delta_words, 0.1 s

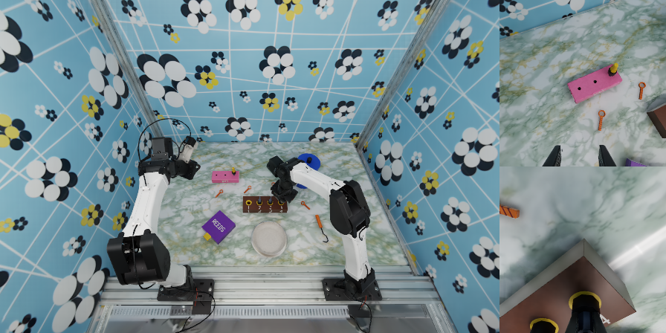R 140 823 461, -1 100 2, 76 2 -65, 11. L -224 637 513, 30 71 64, 90 0 -43, 30. Camera 884, 0 78 62, 100 1 0

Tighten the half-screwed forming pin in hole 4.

R right 0 tipaway 0 open 17 L open 1
